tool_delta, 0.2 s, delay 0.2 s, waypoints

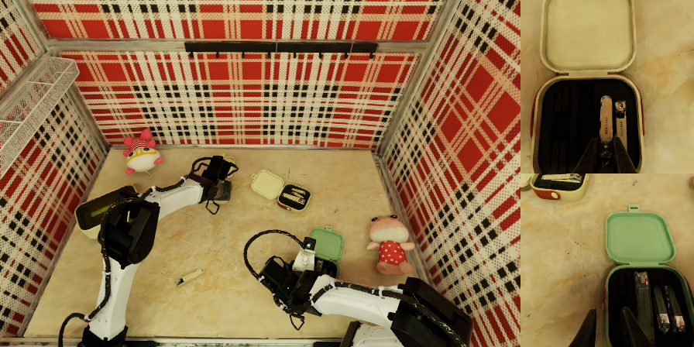R 132 825 340, 25 68 69, 94 -1 -33, 22. L -139 845 630, 4 81 58, 100 0 -8, 11. Camera 883, 1 76 64, 100 -1 0

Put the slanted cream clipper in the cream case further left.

R500500500500500500499 L492499507501497499489
